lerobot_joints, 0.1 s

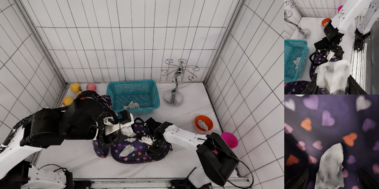R joints 41 86 48 -46 -4 -24, 183 -130 41, 1 11 -99, 91 -41 -4, 84. L joints -70 76 106 -71 -2 11, 119 7 397, 28 -70 -66, -96 -24 -15, 41. Camera -125 -58 887, 64 0 -76, -1 -100 0
{"right_j1.pos": 41.0, "right_j2.pos": 86.1, "right_j3.pos": 47.8, "right_j4.pos": -46.4, "right_j5.pos": -4.1, "right_j6.pos": -24.5, "right_grip.pos": 89, "left_j1.pos": -70.4, "left_j2.pos": 75.7, "left_j3.pos": 106.4, "left_j4.pos": -71.3, "left_j5.pos": -1.8, "left_j6.pos": 10.8, "left_grip.pos": 44}

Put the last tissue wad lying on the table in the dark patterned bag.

{"right_j1.pos": 41.0, "right_j2.pos": 84.3, "right_j3.pos": 48.0, "right_j4.pos": -44.9, "right_j5.pos": -4.4, "right_j6.pos": -26.0, "right_grip.pos": 99, "left_j1.pos": -70.7, "left_j2.pos": 74.2, "left_j3.pos": 107.3, "left_j4.pos": -71.5, "left_j5.pos": -1.8, "left_j6.pos": 11.0, "left_grip.pos": 0}
